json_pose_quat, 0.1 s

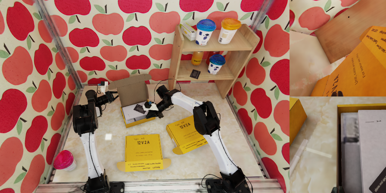R 395 72 56, -26 75 -60, 95 30 -3, 3. L 538 255 131, 47 -88 0, -48 -25 84, 0. Camera -132 100 888, 64 -1 -77, -3 -100 -1
{"right": {"position": [0.395, 0.072, 0.056], "rotation": [0.366, -0.533, -0.720, -0.253], "gripper": 0.003}, "left": {"position": [0.538, 0.255, 0.131], "rotation": [0.612, 0.705, -0.028, 0.356], "gripper": 0.000}}

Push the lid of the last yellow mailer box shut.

{"right": {"gripper": 0.000}, "left": {"position": [0.516, 0.247, 0.131], "rotation": [0.620, 0.709, -0.007, 0.336]}}
